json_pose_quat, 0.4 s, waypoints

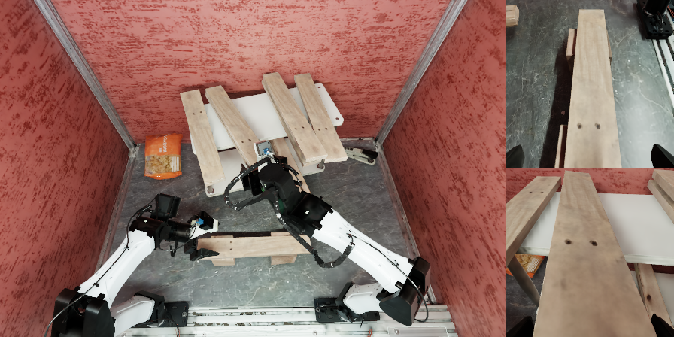R 344 -34 368, 89 31 -33, 33 -95 0, 87. L 197 107 168, 0 -83 -55, -100 -1 2, 93. Camera -99 -18 1005, 56 0 -83, -3 -100 -2
{"right": {"position": [0.344, -0.034, 0.368], "rotation": [0.094, -0.803, -0.135, -0.573], "gripper": 0.087}, "left": {"position": [0.197, 0.107, 0.168], "rotation": [0.338, 0.629, -0.617, 0.331], "gripper": 0.093}}

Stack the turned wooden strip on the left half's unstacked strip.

{"right": {"position": [0.338, -0.001, 0.364], "rotation": [0.085, -0.805, -0.130, -0.572], "gripper": 0.080}, "left": {"position": [0.197, 0.107, 0.169], "rotation": [0.338, 0.629, -0.617, 0.332]}}
